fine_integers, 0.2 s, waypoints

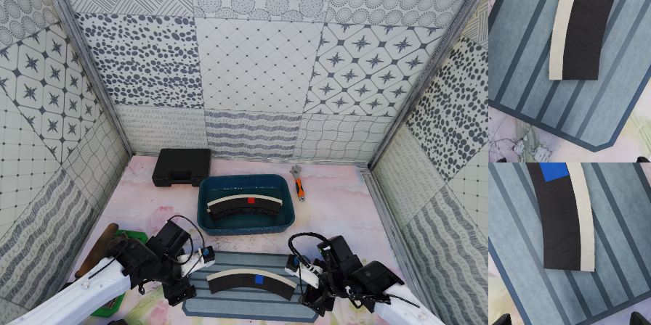R 162 -172 91, 16 36 -92, 91 -43 -1, 79. L 163 165 104, 11 -31 -94, -89 -45 4, 78. Camera -55 14 820, 69 1 -72, 4 -100 2
16230,-17190,9069,-24295,-15408,-4972,7870,16312,16456,10393,24768,-15229,3886,7769

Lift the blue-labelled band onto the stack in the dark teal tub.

16248,-17188,9075,-24296,-15408,-4978,7858,17099,14905,10213,24079,-15761,4626,7845
